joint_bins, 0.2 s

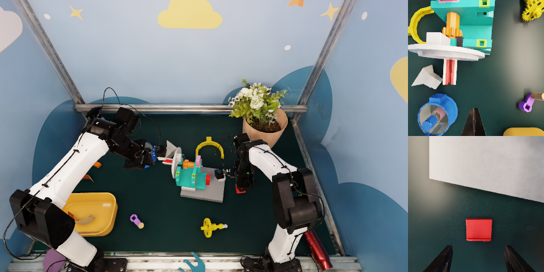R joints 14 102 72 -59 -4 -79, 311 -220 65, -1 6 -100, 100 6 0, 64. L joints -20 95 95 -74 23 74, 306 128 221, 10 -44 -89, -99 9 -15, 0. Camera -117 -63 898, 63 0 -77, 0 -100 0

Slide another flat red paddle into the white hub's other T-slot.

129 131 122 137 128 129 167 128 128 128 128 128 128 0
